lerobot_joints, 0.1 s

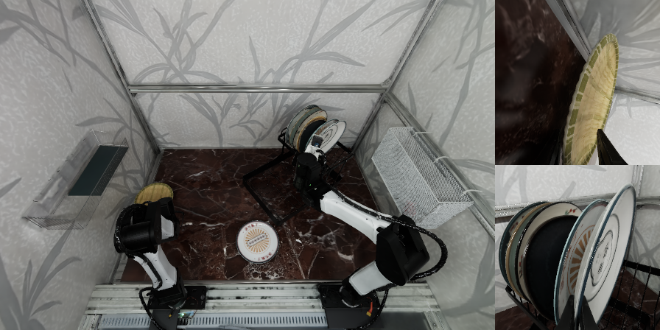R joints 31 91 63 22 52 10, 449 -191 315, 93 -36 -6, -37 -93 -9, 5. L joints 14 104 24 47 -23 -105, 350 456 26, 65 56 -51, 39 33 86, 34. Camera -115 58 897, 64 0 -77, -1 -100 0
{"right_j1.pos": 31.3, "right_j2.pos": 90.5, "right_j3.pos": 62.9, "right_j4.pos": 21.8, "right_j5.pos": 52.5, "right_j6.pos": 9.8, "right_grip.pos": 5, "left_j1.pos": 13.6, "left_j2.pos": 104.0, "left_j3.pos": 24.0, "left_j4.pos": 46.7, "left_j5.pos": -23.3, "left_j6.pos": -104.7, "left_grip.pos": 36}

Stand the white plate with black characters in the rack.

{"right_j1.pos": 31.3, "right_j2.pos": 91.3, "right_j3.pos": 62.3, "right_j4.pos": 21.4, "right_j5.pos": 52.5, "right_j6.pos": 9.7, "right_grip.pos": 0, "left_j1.pos": 13.6, "left_j2.pos": 104.2, "left_j3.pos": 24.1, "left_j4.pos": 46.2, "left_j5.pos": -22.9, "left_j6.pos": -104.3, "left_grip.pos": 36}
